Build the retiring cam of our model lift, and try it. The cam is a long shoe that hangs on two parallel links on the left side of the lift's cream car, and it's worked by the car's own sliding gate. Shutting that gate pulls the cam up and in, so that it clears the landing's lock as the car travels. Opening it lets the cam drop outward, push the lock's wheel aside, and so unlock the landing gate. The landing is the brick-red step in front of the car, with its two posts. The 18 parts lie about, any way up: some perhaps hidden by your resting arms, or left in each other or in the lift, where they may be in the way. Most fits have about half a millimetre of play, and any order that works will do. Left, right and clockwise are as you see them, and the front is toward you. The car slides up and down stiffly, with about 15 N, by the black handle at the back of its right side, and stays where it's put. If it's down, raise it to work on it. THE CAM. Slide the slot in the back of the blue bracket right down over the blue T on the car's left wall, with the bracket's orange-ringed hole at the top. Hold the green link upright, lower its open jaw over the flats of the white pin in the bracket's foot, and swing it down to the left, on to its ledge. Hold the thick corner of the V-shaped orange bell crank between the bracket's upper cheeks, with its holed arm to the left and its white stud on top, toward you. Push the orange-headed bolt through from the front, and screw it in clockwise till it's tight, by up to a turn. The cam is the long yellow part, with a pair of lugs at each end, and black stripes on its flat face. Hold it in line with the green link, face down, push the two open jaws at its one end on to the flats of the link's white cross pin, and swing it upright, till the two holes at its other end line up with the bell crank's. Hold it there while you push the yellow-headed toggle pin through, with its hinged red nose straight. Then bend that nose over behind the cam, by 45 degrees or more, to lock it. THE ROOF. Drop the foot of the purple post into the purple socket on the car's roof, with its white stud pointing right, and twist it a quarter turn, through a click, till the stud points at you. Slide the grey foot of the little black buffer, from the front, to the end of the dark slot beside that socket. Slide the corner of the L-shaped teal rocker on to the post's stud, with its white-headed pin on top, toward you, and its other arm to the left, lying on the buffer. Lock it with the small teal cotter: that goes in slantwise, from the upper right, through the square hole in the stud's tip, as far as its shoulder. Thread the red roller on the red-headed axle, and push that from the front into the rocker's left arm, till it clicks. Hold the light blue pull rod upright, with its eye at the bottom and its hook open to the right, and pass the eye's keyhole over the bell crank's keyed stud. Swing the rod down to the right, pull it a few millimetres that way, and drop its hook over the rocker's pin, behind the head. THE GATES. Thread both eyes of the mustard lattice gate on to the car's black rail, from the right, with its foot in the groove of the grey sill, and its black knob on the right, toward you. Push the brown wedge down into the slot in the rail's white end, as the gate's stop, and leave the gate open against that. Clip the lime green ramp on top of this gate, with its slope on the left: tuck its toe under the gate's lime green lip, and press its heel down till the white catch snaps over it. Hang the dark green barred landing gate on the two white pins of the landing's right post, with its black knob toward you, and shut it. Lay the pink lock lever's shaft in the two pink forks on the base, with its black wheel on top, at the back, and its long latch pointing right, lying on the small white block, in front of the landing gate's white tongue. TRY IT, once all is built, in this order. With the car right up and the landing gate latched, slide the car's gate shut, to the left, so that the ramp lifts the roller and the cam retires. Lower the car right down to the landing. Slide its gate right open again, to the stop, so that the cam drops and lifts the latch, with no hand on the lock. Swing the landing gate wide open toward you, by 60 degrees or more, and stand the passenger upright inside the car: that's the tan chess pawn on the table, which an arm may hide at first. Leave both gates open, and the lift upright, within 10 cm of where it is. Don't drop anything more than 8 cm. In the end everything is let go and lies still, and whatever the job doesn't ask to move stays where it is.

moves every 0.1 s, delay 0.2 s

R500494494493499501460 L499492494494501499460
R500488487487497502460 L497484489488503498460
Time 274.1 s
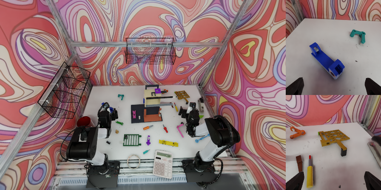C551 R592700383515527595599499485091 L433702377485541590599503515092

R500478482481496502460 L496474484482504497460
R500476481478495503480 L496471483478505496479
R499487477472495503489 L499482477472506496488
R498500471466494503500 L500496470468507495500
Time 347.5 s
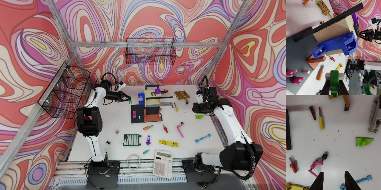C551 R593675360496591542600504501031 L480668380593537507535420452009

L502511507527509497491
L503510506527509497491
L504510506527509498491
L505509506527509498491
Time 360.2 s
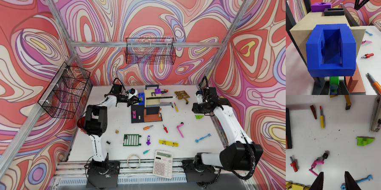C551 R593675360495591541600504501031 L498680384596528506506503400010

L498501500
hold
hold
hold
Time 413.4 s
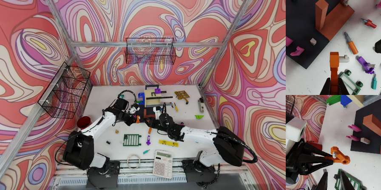C551 R504685347423539551556580522019 L488694349554582518565473429010

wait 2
L490495504501500500491
L480489508503500499491
L467477515506501498491
L459469518507503498491
L468457519506510498491
L480450517504516498491
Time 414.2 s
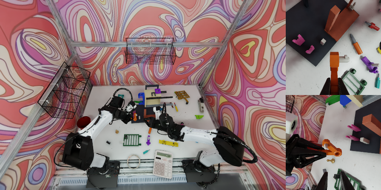C551 R504685347423539551556580522019 L481690353554581524567475430010

L500448513502522494491
L512453506499524491491
L520459497499524488491
L522460494500522485491
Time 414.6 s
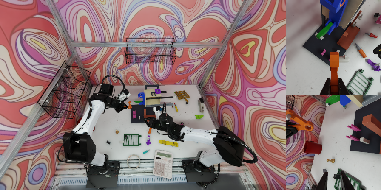C551 R504685347423539551556580522019 L475666366560575528557485419010

L521463495502521483491
L519465499504520482491
L517473507506519482491
L516478512507519483491
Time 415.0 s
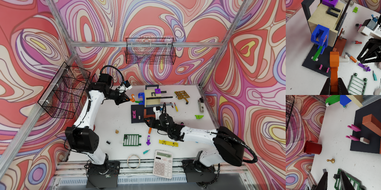C551 R504685347423539551556580522019 L481650368574564521537487408010

L514490519507517485491
L511499522506515487491
L508506521504513489491
L506507518503511491491
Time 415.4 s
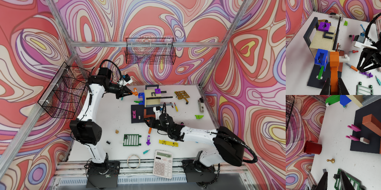C551 R504685347423539551556580522019 L484643373583554516523494403010

L504508514502509493491
L503509509500507494491
L502511507498506495491
L501512507497505495491
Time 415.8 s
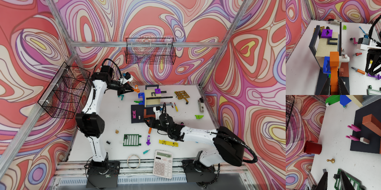C551 R504685347423539551556580522019 L486643380587548511513501401010

L501513508497504495491
L501514508497504495491
L501513508497503496491
L500511506496503496491
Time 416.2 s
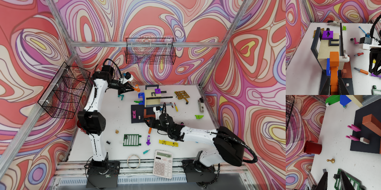C551 R504685347423539551556580522019 L487645382588546510509503400010

L500510504495502496491
L500509502495502496491
L500510501495501496491
L499510501494501496491
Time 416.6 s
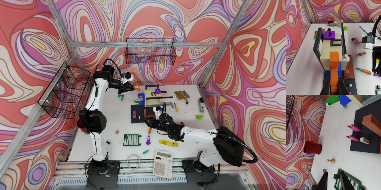C551 R504685347423539551556580522019 L487645384588546510508505400010

L499510500494501497491
L499511500494501497491
L500510500495501498491
L500507499497501499491
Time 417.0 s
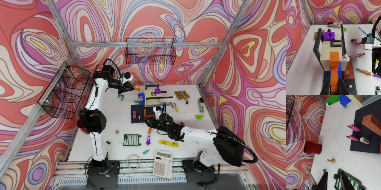C551 R504685347423539551556580522019 L487646384590544508508503400010

L500503499
hold
hold
hold
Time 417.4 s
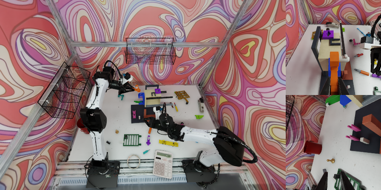C551 R504685347423539551556580522019 L487647384590543506507501400010

hold
L501505500
L502509501
L502507501
L503502501
